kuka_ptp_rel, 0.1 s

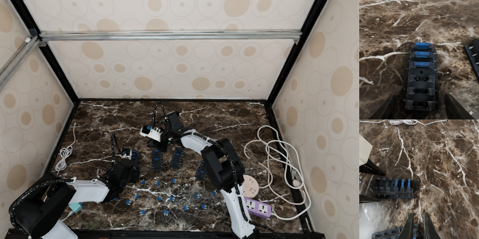R joints 31 127 91 -13 -39 -39, 420 62 87, 12 80 -59, 99 -13 3, 15. L joints -35 97 31 18 -21 -21, 331 150 25, 72 -6 -69, -9 -100 -1, 64. Camera -100 -74 929, 62 -1 -79, -2 -100 -1

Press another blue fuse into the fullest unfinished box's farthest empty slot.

R: PTP_REL {A1 0.01, A2 -0.12, A3 0.01, A4 -0.22, A5 -0.53, A6 0.67}
R: GRIP(16.1)
L: PTP_REL {A1 -0.28, A2 -1.57, A3 -0.41, A4 -1.44, A5 -0.19, A6 -0.25}
L: GRIP(65.1)
